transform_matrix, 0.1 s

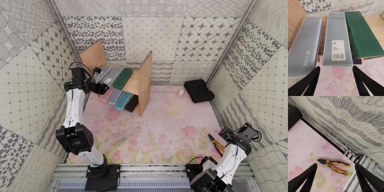R 152 -485 152, 41 -50 -76, -77 -64 0, 92. L 442 333 307, 68 -33 -65, -43 -90 1, 80. Camera -122 63 898, 63 -1 -78, 0 -100 1
right matrix: 0.489 -0.768 0.414 0.152 -0.584 -0.641 -0.499 -0.485 0.648 0.003 -0.761 0.152; gripper: 0.092
left matrix: 0.593 -0.427 0.683 0.442 -0.270 -0.904 -0.330 0.333 0.758 0.011 -0.652 0.307; gripper: 0.080

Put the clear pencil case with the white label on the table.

left matrix: 0.595 -0.412 0.690 0.463 -0.260 -0.911 -0.320 0.323 0.761 0.011 -0.649 0.300
